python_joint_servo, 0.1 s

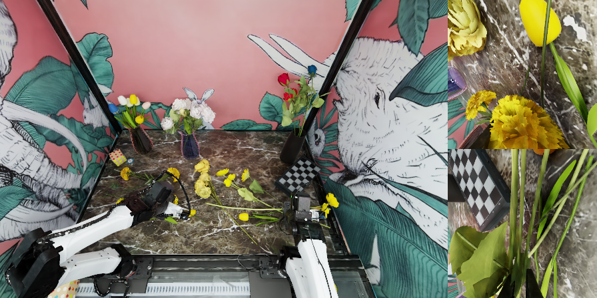R joints -5 34 24 -43 6 84, 196 -340 100, 58 -17 -80, -81 -2 -58, 11. L joints -37 67 34 -27 -13 79, 236 167 80, 51 -13 -85, -77 36 -52, 47. Camera -118 -53 882, 63 -2 -77, 0 -100 2
right.servo_j([-0.093, 0.597, 0.424, -0.757, 0.107, 1.463])
right.gripper.move(0.011)
left.servo_j([-0.641, 1.166, 0.589, -0.476, -0.227, 1.376])
left.gripper.move(0.047)

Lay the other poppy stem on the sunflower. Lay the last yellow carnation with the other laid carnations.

right.servo_j([-0.099, 0.598, 0.379, -0.723, 0.103, 1.444])
right.gripper.move(0.006)
left.servo_j([-0.641, 1.204, 0.557, -0.467, -0.232, 1.378])
left.gripper.move(0.044)
